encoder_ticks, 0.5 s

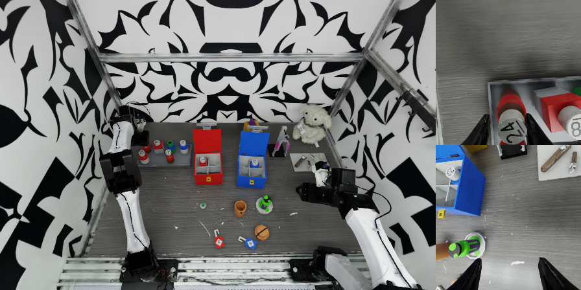R joints -8 53 41 -44 -18 2, 251 -284 141, 56 23 -79, 3 -97 -26, 62. L joints 16 139 128 -57 6 15, 544 431 75, 36 -2 -93, -4 -100 1, 37. Camera -128 72 892, 63 -1 -78, -1 -100 1
1961,2651,2513,1543,1848,2072,62,2226,3625,3502,1402,2121,2220,37

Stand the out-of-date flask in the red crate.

1961,2651,2513,1543,1848,2072,62,2223,3615,3484,1419,2117,2214,17
